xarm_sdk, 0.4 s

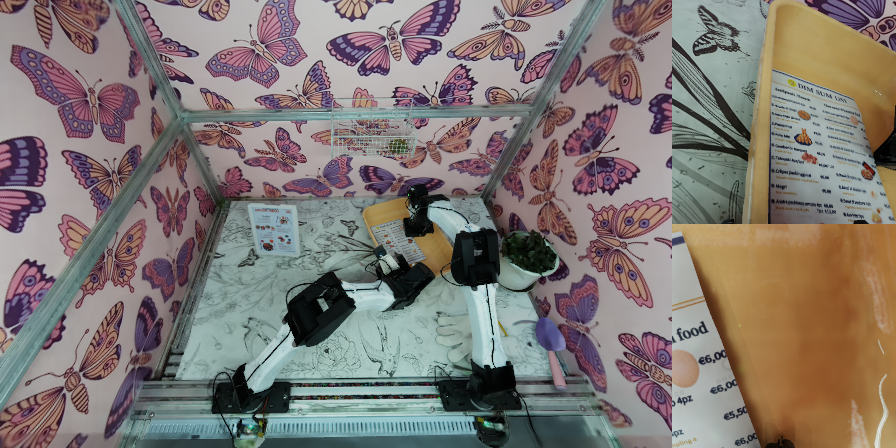R 537 -228 17, 26 -4 -97, 3 -100 5, 0. L 387 -106 80, 92 6 -38, 25 -84 48, 53. Camera -118 68 880, 64 1 -77, -1 -100 -1
right.set_servo_cartesian([536.7, -228.1, 17.3, 177.0, -14.7, 2.6])
right.set_gripper_position(0)
left.set_servo_cartesian([387.1, -105.5, 80.1, 128.1, -52.3, 61.8])
left.set_gripper_position(497)

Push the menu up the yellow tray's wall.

right.set_servo_cartesian([519.5, -202.0, 19.3, 179.9, -11.6, 1.1])
left.set_servo_cartesian([386.2, -108.9, 73.5, 129.5, -51.5, 59.3])
left.set_gripper_position(501)
